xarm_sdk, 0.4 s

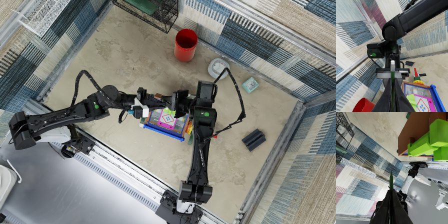R 345 1 280, -12 86 -49, -78 -39 -49, 7. L 308 -14 351, 45 -89 -2, -78 -38 -49, 6. Camera 163 -126 1189, 16 9 -98, 53 -85 0
right.set_servo_cartesian([345.3, 1.4, 279.7, -134.8, 45.8, -27.8])
right.set_gripper_position(62)
left.set_servo_cartesian([307.7, -13.8, 351.1, -92.0, -60.6, -151.5])
left.set_gripper_position(59)

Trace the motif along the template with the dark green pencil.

right.set_servo_cartesian([346.9, 2.1, 279.9, -134.1, 45.3, -27.2])
right.set_gripper_position(0)
left.set_servo_cartesian([307.6, -13.9, 352.9, -90.6, -60.8, -152.7])
left.set_gripper_position(200)
